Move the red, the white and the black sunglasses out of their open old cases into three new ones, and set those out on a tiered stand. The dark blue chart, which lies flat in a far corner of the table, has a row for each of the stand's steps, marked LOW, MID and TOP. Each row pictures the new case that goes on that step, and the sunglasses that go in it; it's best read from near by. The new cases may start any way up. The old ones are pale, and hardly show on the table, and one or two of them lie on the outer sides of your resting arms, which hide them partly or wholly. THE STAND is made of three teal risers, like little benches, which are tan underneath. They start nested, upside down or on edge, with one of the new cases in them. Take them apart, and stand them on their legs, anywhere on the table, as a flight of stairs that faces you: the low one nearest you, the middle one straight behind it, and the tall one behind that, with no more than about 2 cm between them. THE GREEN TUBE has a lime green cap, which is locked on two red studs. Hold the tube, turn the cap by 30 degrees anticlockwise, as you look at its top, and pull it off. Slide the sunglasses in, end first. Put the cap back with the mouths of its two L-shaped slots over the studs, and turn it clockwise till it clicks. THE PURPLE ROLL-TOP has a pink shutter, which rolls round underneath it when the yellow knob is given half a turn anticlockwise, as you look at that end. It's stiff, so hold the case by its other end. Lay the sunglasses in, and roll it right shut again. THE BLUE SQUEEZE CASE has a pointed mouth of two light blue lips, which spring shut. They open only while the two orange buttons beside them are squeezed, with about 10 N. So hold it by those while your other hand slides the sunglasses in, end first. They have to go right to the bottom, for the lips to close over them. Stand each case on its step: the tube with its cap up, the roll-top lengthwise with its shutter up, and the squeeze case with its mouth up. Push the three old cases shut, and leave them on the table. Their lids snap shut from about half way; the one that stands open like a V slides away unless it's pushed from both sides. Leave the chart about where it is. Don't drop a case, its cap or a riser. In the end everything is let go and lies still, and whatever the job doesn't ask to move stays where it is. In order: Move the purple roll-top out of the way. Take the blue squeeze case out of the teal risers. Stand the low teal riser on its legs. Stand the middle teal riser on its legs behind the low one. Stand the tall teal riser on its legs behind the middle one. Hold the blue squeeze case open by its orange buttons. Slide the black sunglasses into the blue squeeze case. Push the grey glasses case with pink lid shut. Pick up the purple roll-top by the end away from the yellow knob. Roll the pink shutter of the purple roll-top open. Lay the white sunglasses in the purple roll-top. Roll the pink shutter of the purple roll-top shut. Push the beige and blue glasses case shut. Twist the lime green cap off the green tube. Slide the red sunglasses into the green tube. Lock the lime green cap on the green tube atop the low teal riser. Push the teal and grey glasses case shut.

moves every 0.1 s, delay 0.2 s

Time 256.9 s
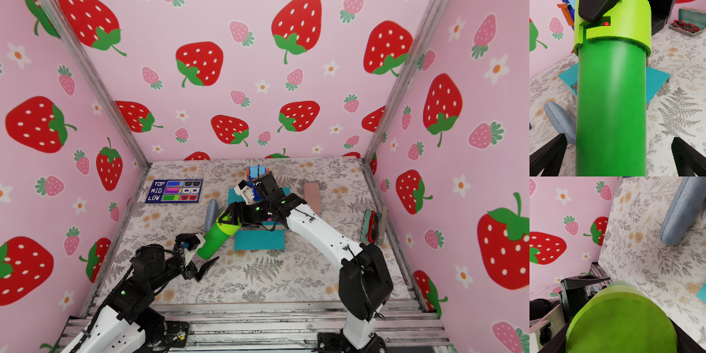C550 R469672343415553501550580532075 L455686328563537568567518428096

L505494512504497498500
L504494510504498498500
L503496509502498498500
L503499509
L503500507501498499500
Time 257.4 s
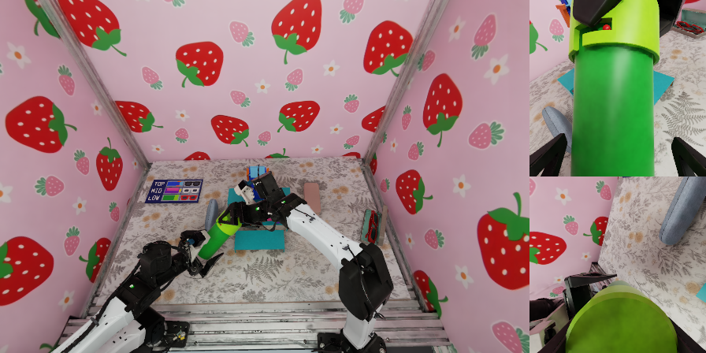C550 R469672343415553501550580532075 L457687331563537569568519429096

L502498506
L501495505
L499494505502498499500
L499495504
L499495504
